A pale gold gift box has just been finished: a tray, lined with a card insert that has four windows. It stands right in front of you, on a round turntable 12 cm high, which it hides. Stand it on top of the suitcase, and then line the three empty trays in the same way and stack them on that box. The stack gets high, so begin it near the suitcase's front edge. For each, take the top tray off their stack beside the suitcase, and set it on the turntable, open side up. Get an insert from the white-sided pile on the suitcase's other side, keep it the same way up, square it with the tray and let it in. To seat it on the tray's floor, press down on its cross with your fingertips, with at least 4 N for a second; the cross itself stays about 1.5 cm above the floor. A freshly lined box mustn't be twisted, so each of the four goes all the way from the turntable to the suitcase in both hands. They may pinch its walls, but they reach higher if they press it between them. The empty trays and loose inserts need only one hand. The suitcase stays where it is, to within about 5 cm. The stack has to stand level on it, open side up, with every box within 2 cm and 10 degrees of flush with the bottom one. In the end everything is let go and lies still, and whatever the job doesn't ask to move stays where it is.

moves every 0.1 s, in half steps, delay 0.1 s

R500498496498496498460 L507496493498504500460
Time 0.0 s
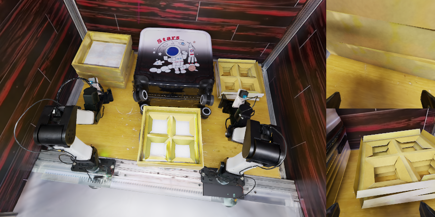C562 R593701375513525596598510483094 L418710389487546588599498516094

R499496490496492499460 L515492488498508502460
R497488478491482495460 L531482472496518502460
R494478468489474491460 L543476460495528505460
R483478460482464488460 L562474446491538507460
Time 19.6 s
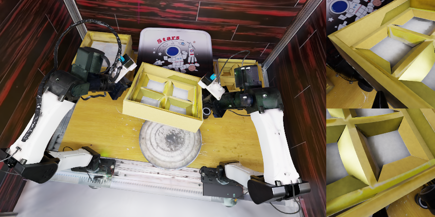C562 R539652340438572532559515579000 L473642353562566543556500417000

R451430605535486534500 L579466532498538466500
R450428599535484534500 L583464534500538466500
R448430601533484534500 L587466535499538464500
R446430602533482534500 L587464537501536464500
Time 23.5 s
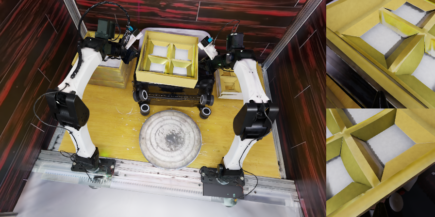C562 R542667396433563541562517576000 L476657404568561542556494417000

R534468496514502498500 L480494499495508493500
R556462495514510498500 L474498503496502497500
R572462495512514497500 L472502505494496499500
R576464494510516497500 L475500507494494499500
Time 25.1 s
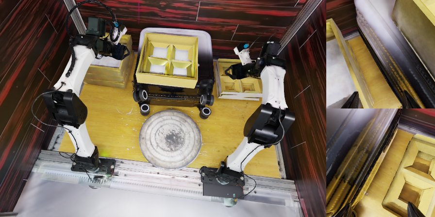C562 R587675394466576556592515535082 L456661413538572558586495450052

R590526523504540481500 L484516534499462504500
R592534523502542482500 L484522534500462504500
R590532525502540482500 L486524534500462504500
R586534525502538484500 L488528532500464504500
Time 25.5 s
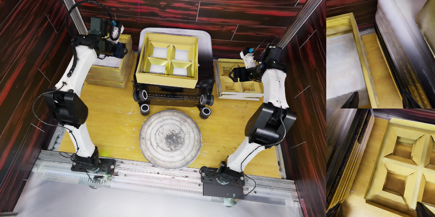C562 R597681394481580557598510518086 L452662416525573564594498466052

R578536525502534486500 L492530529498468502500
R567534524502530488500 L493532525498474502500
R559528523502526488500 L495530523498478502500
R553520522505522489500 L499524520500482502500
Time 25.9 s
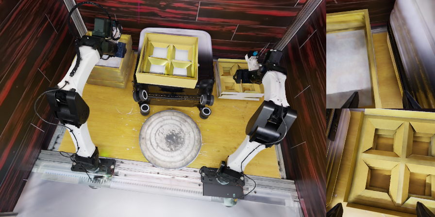C562 R604687395491583556600507506086 L450665418515574566597500478052

R547514520505518489500 L502522520500486500500
R543512519505516491500 L504522518500488500500
R541512519505516491500 L506522517500488500500
R538512517505516491500 L506522515500490500500
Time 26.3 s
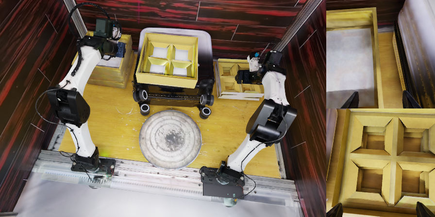C562 R607689395496583555600505501086 L449666419510574566599501483052

R538512517505514491500 L508520515500490500500
R538512515505514491500 L508522515500490500500
R534510516505512493500 L508522515500492498500
R530504516505510493500 L510520515
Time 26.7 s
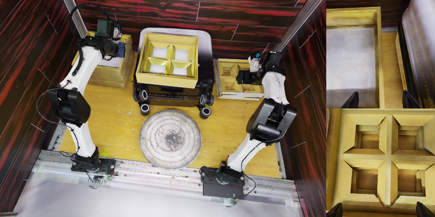C562 R609691395499584554600503497086 L449666419507574566599502487052

R526502517507508493500 L510518513
R524500517507508493500 L510518513
R524498517507508493500 L510518513
R522498515507508495500 L510518513
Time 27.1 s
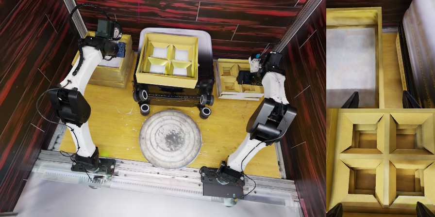C562 R610691395500584555600502496086 L449666420507574567599501488052

R520500514505506495500 L509516511
R515500508504504498500 L507510505
R507500505 L504502501
hold
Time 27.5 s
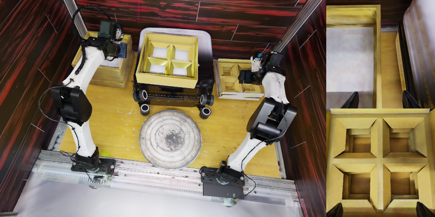C562 R613692397503583556600501493086 L450669421507575566599501489052

L500496500
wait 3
R499514504498500500500 L500508504496500500500
R499528508494500501500 L499518510492500501500
R500556516490498499500 L501536520486500502500
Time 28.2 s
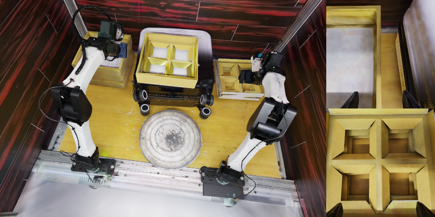C562 R613693397503583556600501493086 L450670422507575566599501489052

R499574522486498500500 L499550524482500500500
R499564524488498498500 L498548518482500500500
R499552526492498497500 L499548508484500500500
R497534527498496496500 L499538504486500498500
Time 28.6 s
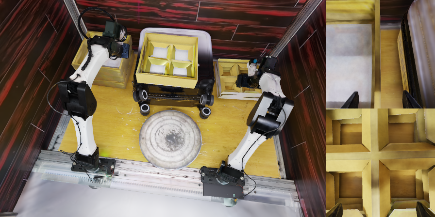C562 R614707398502588547600502492086 L451678426505579561599502489052

R497526527500496496500 L496532502490500497500
R497520523 L497524504492500497500
R495516521 L496522500494500497500
R494512519503496496500 L496520500496500497500
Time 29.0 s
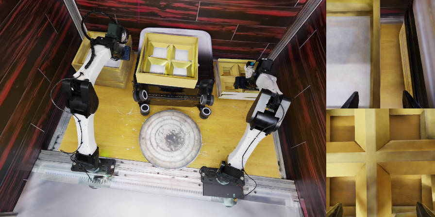C562 R615713400503589545600501492086 L451682427505581558599502489052

R492510515 L496520500
R491516511 L496524499
R491520507 L496522500
R488526503 L496518500
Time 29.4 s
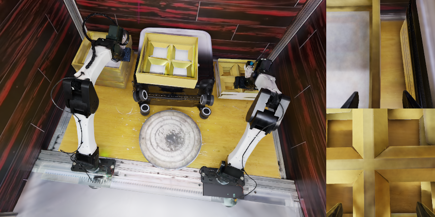C562 R615714402504588547600500492086 L451686426504582557599502489052

R488528501 L496512502
R488522501 L496508502
R488514501 L496502502
R488508503 L496498502
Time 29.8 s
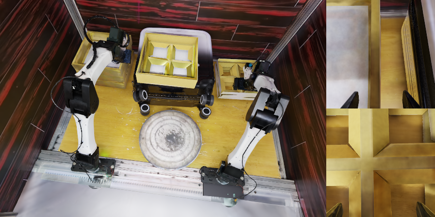C562 R615717401504588547600500492086 L451688426504582557599502489052

R488506501 L496498500
R488506501 L496498500
R488506500498496500460 L496498499498500496460
R488506500498498500460 L498498498498500498460
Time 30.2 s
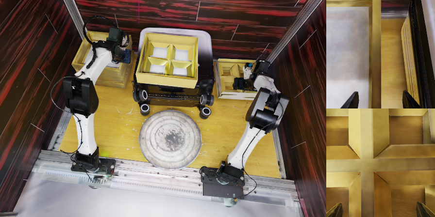C562 R615717402504588547600500492068 L451688427505582557599501489033

R492506499498498500470 L502498498500502498467
R498506498498498500490 L502498498500502500487
R500504498498500500492 L502498498500500500493
R500504498498500500493 L502498498500500498493
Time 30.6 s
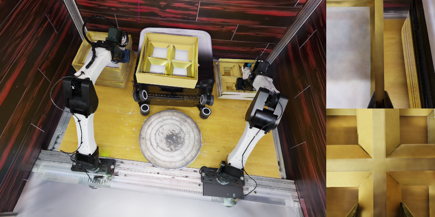C562 R614717402504588547600500493046 L451688427506582557599501489008

R500504498498500500493 L502498498498500498493
hold
hold
hold
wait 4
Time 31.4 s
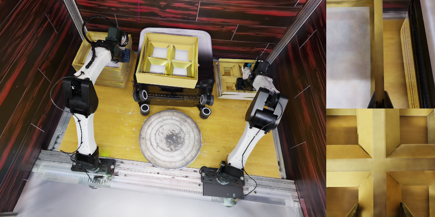C562 R614717402504588547600500493046 L451687427506582557599500489007

L500504498
L500504498
L500504498
L500506498
L500504498
L500504498
L500504498
L500504498
L500504498
L500504498
L500504500
L500504498
hold
L500504500
L500504500
L500504498
L500504500
L500504500
R500490498 L500492498
R500480498 L500482496
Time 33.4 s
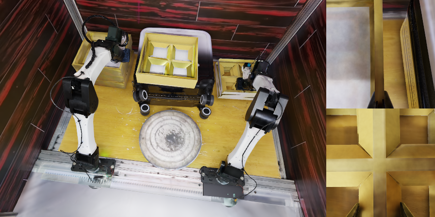C562 R614717402504588546600500493046 L451687427507582557599500489007

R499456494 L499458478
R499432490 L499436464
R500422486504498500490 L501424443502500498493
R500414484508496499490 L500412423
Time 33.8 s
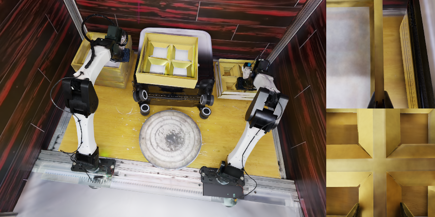C562 R614716400503590543600501493046 L451686423507585552599499489008

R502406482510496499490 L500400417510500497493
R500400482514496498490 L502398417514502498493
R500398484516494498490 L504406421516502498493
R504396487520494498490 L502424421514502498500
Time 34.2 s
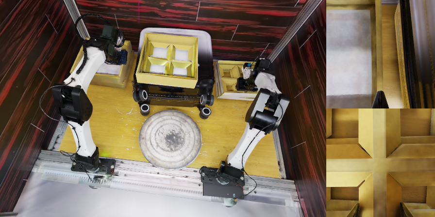C562 R612712397501592539600501495046 L451674409509585551599496489000

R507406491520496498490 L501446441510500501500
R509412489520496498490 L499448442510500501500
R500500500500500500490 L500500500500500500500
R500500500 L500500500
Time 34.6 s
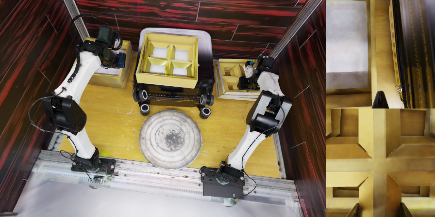C562 R612708395500592540600501497046 L451670399510586550599495489000

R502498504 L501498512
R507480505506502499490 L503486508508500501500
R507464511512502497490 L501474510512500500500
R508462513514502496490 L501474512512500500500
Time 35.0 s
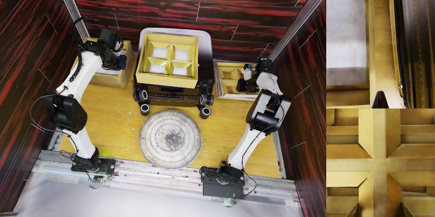C562 R612712393499594535600502496046 L452673399510588546599495489000

R510460513514502496490 L500474512512502500500
R508460513514502496490 L495472523516502502540
R508462513514500496490 L490470535520500501540
R505462511512500497490 L488468564529500504537
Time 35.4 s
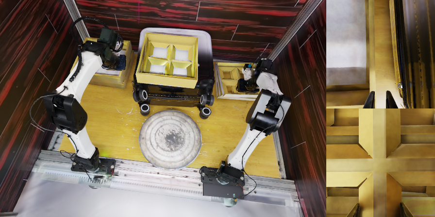C562 R612712393499593536600502496046 L452673400510588547599494489039

R505466509512500497490 L485466587535498506513
R503474508508500499490 L487470586533498506507
R500486504 L490478584531498506500
L495480575527498507500
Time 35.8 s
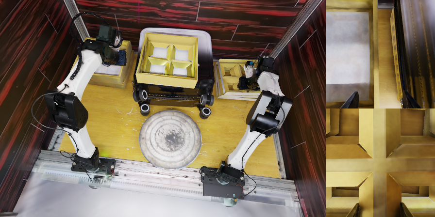C562 R613707395501591541600500497046 L451671409510582556599495489052

L495478571527498507500
L494476565527498507500
L493478555525498507500
L494478547521498507500
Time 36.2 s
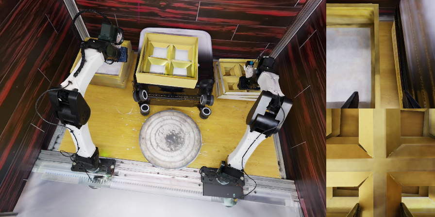C562 R612707395501591541600501497046 L452671415509578562599497489052

L496478545519498508500
L495480543519498506500
L497482541519498506500
L499482540519498506500
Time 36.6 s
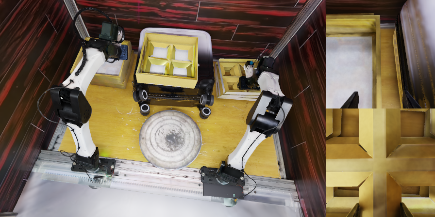C562 R612707395500591541600501497046 L452670419508575565599498490052

L499484536517498506500
L498484531515500506500
L497484525513500506500
L497482523513500504500
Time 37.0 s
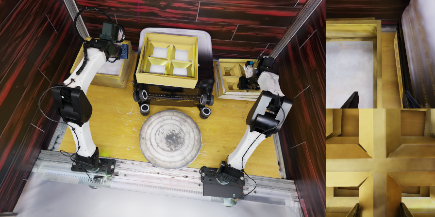C562 R612707395500591541600501497046 L452670421507574567600499490052

L497482523513500504500
L497482523513500504500
L498484518511500505500
L500490512506500503500
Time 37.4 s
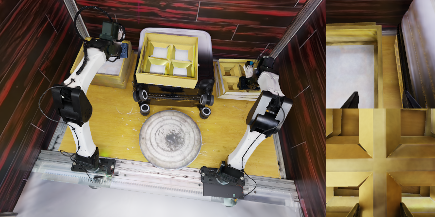C562 R612707395500591540600501497046 L451668423506572569599501490052

L499496506
hold
hold
hold
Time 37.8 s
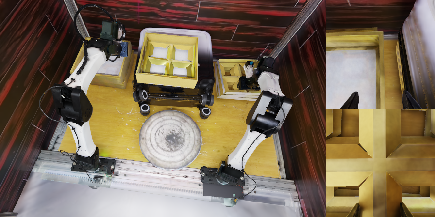C562 R612707395500591541600501497046 L451668424506570571599502490052

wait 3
L500514504494498499500
L501526510490498499500
L501554520480498499500
L501576520469498498500
L497572510469498498500
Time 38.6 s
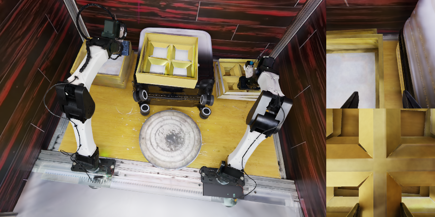C562 R612707395500591541600501497046 L452672429505573568599503490052

L494572501471498496500
L495560491475498495500
L499550492481498494500
L501540494483498494500
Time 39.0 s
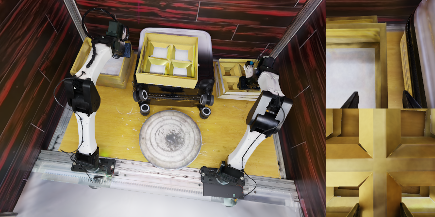C562 R612707395500591541600501497045 L452682431504580560600502491052

L499538490487498496500
L499532490489498495500
L499530488491498495500
L499534488491498495500
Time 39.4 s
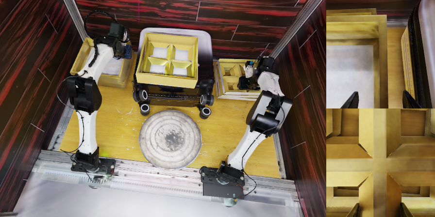C562 R612708395500591540600501497045 L452685431504581558600502491052

L499534488493498495500
L499532490493500495500
L499528492495500495500
L499516494497500494500
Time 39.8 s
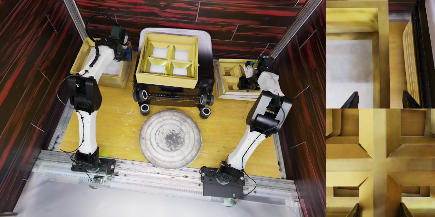C562 R612708395500591540600501497045 L452690431504583556600502491052

L499512494
L499508492
L499506492
L499508490
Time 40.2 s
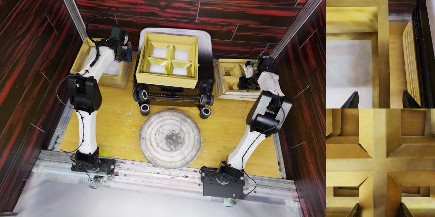C562 R612708395500591540600501497045 L452690431504582557600501491052

L499508490496498497460
L497504490498498496460
L497498494500498496467
L497496494500498498487
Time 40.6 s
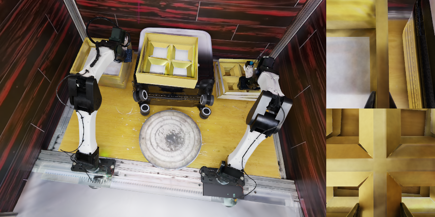C562 R612708395500591540600501497045 L453692431506583556600499491008

L495496495498498500493
L495496495498498500493
L495496495498498500493
L495498495
L495498495
L496498497
L498496496
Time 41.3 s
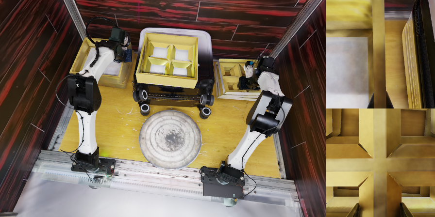C562 R612708395500591540600501497045 L452692430505583556600500491008

L500496498
hold
hold
hold
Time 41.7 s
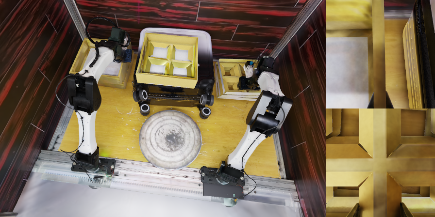C562 R612708395500591540600501497045 L452692430505583555600500491007

hold
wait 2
R500494496 L502486498
R499488492 L501476496
R500476484502498500490 L499454480500502500494
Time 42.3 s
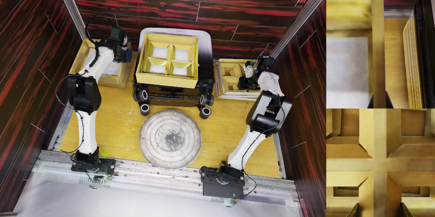C562 R612708395500592540600501497045 L451691429505584554600499492007

R501464474502496500490 L501432464502506502494
R499460474 L504430467504510503493
R495450472506494499490 L505424457509514505493
R488446471506492501490 L505432447509516507493
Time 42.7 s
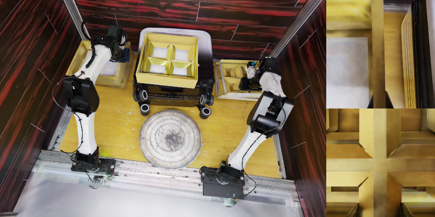C562 R614705393501592540600501496045 L451683423506585552600497493008

R486448468506492501490 L506442433507520507493
R486460471504494501490 L508460451505520509493
R486464469504494501490 L508464451507522509493
R486464468504492501490 L510466448507522511493
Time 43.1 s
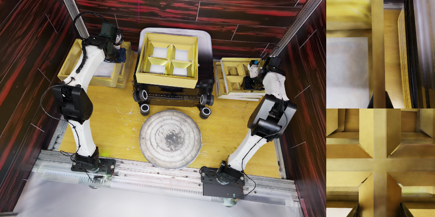C562 R614700390500591542600501498045 L449674413507585553600497491008

R488458465504492501490 L510466432505524511493
R488460471504492501490 L514464450507522509493
R486458471504492501490 L516460448509524509493
R484460470504492501490 L513468442507524511493
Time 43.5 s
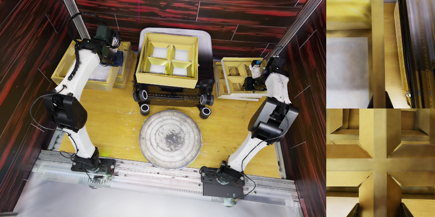C562 R614696387499590543600502500045 L448668403509584553599498487008

R486456466504492501490 L513472428505526511493
R486460469504494501490 L513474446507524511493
R486462468504494501490 L513472446507524509493
R484464466504492503490 L513476442507524509493
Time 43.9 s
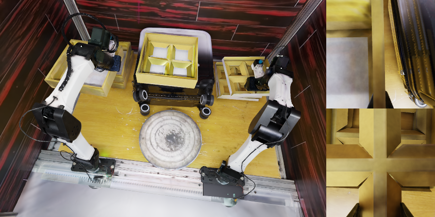C562 R614692384498590544600502501045 L448663391511584553598499481008

R483462464504492503490 L513478428505526511493
R484466468504492501490 L513482444505524511493
R482466468504492501490 L513478444507524509493
R480466466504492501490 L515484442507526511493
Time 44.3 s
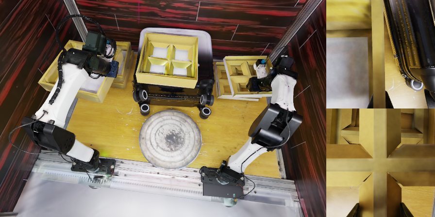C562 R614688381497589545600502503045 L448658380513583554597500476008

R481464462504492503490 L517488427505528511493
R482468468504492501490 L517488443505524511493
R482468466504492501490 L517488445505524509493
R478468467504492501490 L519494441505526511493
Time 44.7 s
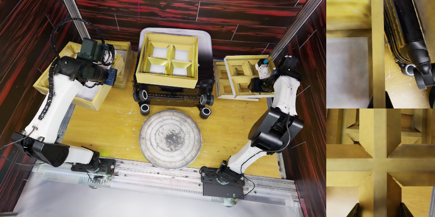C562 R613684378496588547600502505045 L450654368516583553595501469008

R479466460504492503490 L521498429503528512493
R480470466504492501490 L517498445505524511493
R480470466502492502490 L517496445505524511493
R477472465502490502490 L521502445505524511493
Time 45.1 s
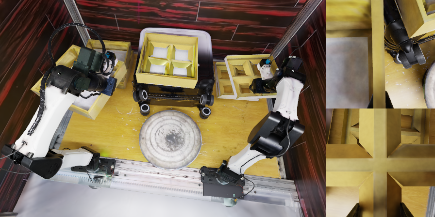C562 R612680374495588548600502506045 L452652356521583552592501460008

R477470461502490504490 L528504432503526512493
R480470466504492501490 L520502451505520511493
R478468467506490501490 L520502451507520509493
R473468465504490501490 L524506451507520511493
